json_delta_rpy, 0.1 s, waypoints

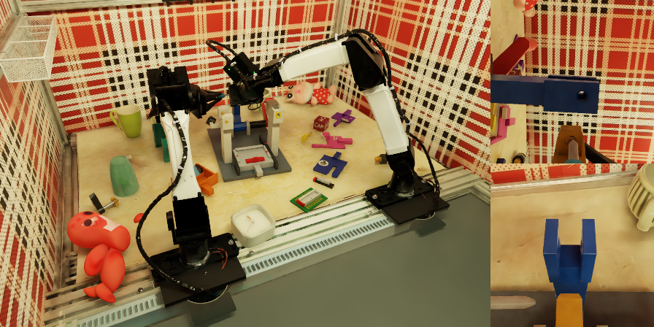R 459 2 172, 85 -12 -52, -13 -99 1, 49. L 499 70 170, 13 -99 -2, 3 -1 100, 13. Camera -517 394 640, 75 -32 -58, -39 -92 0

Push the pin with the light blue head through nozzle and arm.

{"right": {"position": {"x": 0.2, "y": -1.4, "z": 5.3}, "rotation": {"roll": 0.2, "pitch": -0.7, "yaw": -0.1}, "grip": 0.07}, "left": {"position": {"x": -8.4, "y": -10.0, "z": 3.1}, "rotation": {"roll": -0.1, "pitch": 0.6, "yaw": -1.0}, "grip": 0.00}}
